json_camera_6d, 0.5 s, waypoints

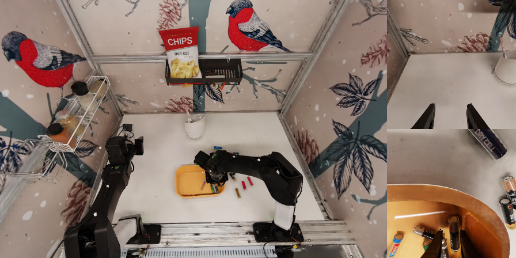R 121 259 859, 16 51 85, 98 -15 -9, 20. L -268 45 799, 5 -46 89, 100 2 -4, 37. Camera 858, -1 -63 -77
{"right": {"position": [0.121, 0.259, 0.859], "rotation": [-0.085, -0.848, 0.524, 0.984, -0.154, -0.090], "gripper": 0.020}, "left": {"position": [-0.268, 0.045, 0.799], "rotation": [0.002, -0.887, -0.461, 0.999, 0.025, -0.042], "gripper": 0.037}}

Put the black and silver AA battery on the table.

{"right": {"position": [0.125, 0.261, 0.863], "rotation": [-0.081, -0.850, 0.520, 0.986, -0.146, -0.085], "gripper": 0.021}, "left": {"position": [-0.268, 0.045, 0.799], "rotation": [0.003, -0.886, -0.463, 0.999, 0.026, -0.043], "gripper": 0.037}}
